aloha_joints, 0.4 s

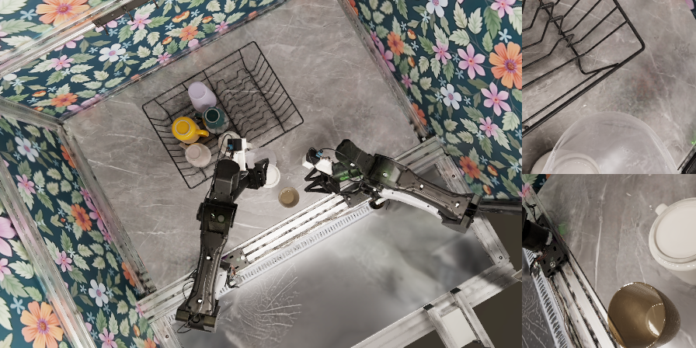R joints 35 40 36 -38 -39 15, 122 -96 191, 11 84 -53, 65 -46 -60, 38. L joints -39 78 73 -39 20 -22, 258 17 252, 29 -69 -66, -54 -69 48, 70. Camera 170 44 1216, 5 -2 -100, -48 -87 0
[-0.680, 1.366, 1.279, -0.679, 0.354, -0.384, 0.73, 0.606, 0.699, 0.621, -0.658, -0.687, 0.258, 0.40]

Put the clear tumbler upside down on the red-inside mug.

[-0.790, 1.343, 1.323, -0.969, 0.159, -0.097, 0.30, 0.737, 0.763, 0.742, -0.920, -0.562, -0.125, 0.40]
